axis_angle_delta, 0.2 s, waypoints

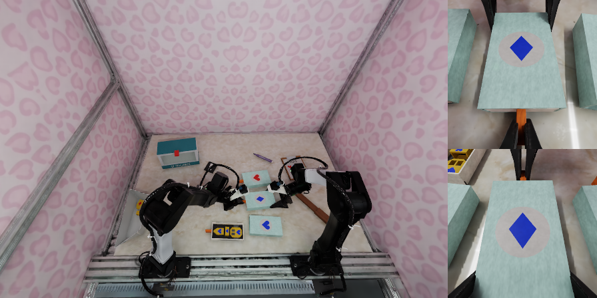R 282 -164 26, -10 78 -62, 99 10 -3, 80. L 268 -19 24, 5 -78 -62, -100 -9 3, 9. Camera -112 66 893, 64 0 -77, -1 -100 0

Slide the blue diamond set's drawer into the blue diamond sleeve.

right position: 0.4 0.1 0.0; rotation: 0.17 -0.77 0.61 1.8; gripper: 3.9
left position: 0.5 0.0 0.2; rotation: 0.21 -0.86 0.47 1.7; gripper: 0.0
